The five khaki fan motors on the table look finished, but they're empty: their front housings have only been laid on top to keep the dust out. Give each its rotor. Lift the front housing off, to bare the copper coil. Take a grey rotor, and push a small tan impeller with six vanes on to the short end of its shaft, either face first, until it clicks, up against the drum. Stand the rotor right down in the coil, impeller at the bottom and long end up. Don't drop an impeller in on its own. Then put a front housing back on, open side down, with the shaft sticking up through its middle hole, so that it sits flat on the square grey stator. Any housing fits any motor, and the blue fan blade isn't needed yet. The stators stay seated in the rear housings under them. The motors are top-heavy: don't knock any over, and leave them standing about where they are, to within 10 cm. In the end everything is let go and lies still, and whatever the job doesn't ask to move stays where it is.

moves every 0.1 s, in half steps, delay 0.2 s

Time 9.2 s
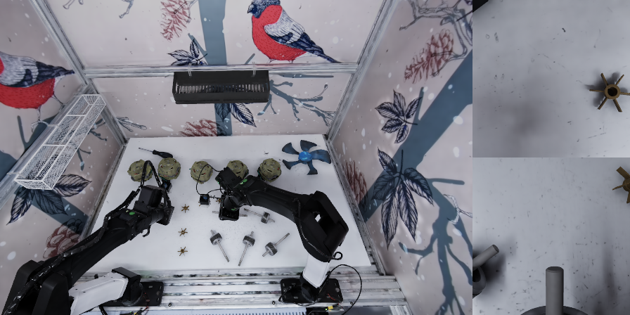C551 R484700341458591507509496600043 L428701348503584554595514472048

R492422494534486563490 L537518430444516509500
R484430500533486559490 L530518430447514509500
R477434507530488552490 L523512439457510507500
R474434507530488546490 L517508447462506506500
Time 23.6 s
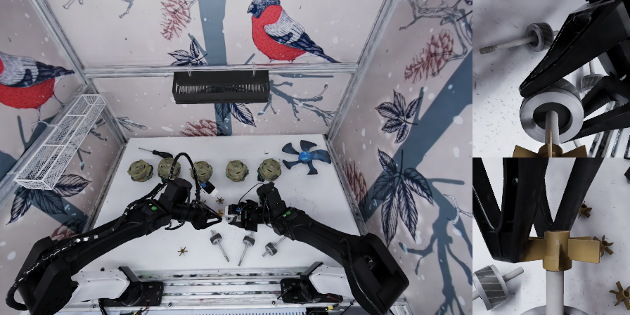C551 R491688333416551520508476597043 L482683330579561511549449429032

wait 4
L506504499
L508508499
L513512503
L515516504
L516514502
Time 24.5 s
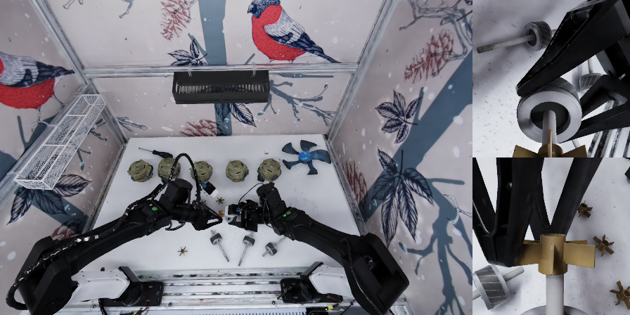C551 R491689333417552519508476597043 L482683330579561510549449429032

R494494501 L517514501
R493492499 L518514499
R491490498505496504490 L518514499
R488488499503494505490 L521514496
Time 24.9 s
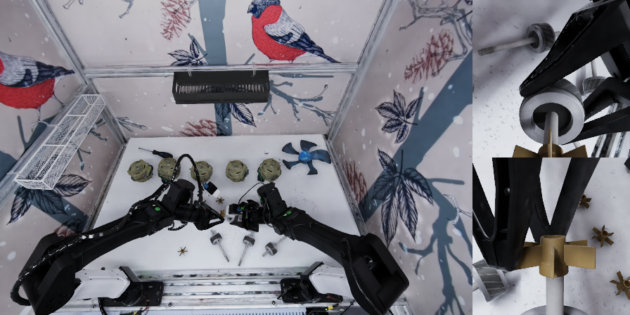C551 R493690334418554521509477597043 L484685331578561511550449430032

R487486497505494507490 L524514496
R485482496505492509490 L525514494
R484482498505492509490 L524512496
R494492501 L517510501
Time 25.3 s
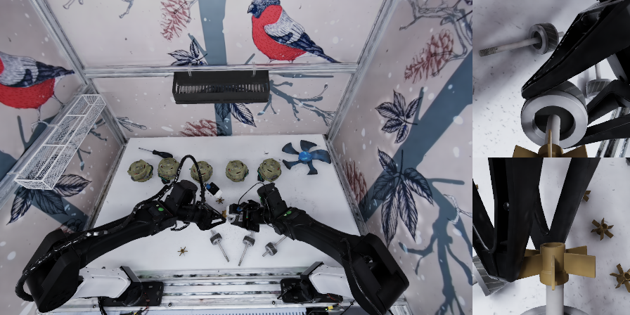C551 R493690334419554521509477597043 L486687331578562511550449430032

R498496503 L513510500
L508508499
L507508498
L507508498
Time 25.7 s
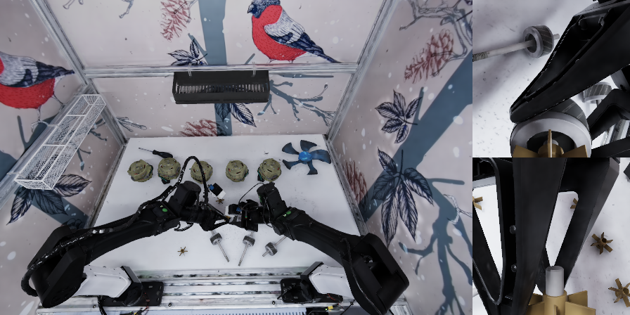C551 R492689334417552520508476597043 L488687331579561511549449430032

L507508498
L507508498
L505506497
L505506497
L505506497
